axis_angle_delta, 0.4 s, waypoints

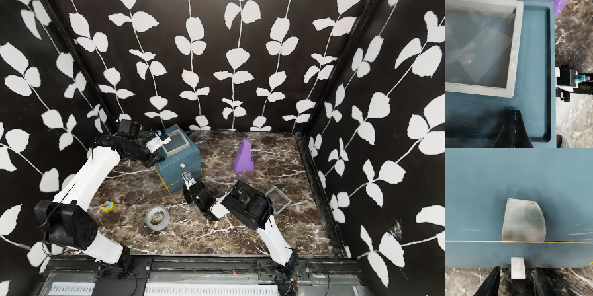R 352 102 38, 75 53 -40, 58 -82 0, 38. L 367 190 234, 37 -46 -81, -76 -65 2, 0. Camera -124 -57 904, 64 -1 -77, 1 -100 2

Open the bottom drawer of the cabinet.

right position: 0.7 0.6 0.5; rotation: -0.27 -0.96 0.07 0.7; gripper: 2.0
left position: 0.1 0.6 -1.3; rotation: 0.86 0.38 0.34 2.9; gripper: 0.0
